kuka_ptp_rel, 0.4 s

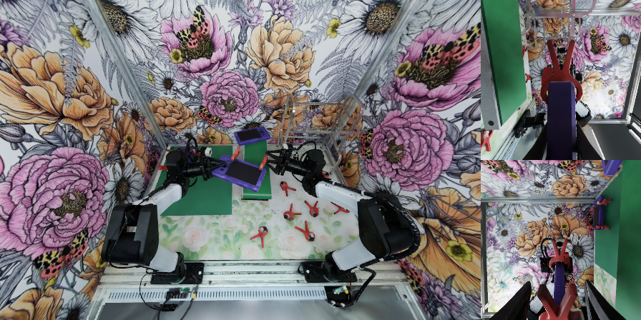R joints 14 94 52 43 -51 91, 391 -69 275, 41 91 1, 0 1 -100, 59. L joints -2 90 49 43 77 -91, 349 125 276, 19 -98 0, 0 0 100, 22. Camera -65 58 796, 65 -1 -76, -1 -100 0

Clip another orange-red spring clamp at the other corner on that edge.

R: PTP_REL {A1 -1.75, A2 0.98, A3 0.81, A4 0.13, A5 -1.79, A6 0.01}
R: GRIP(61.9)
L: GRIP(0.0)
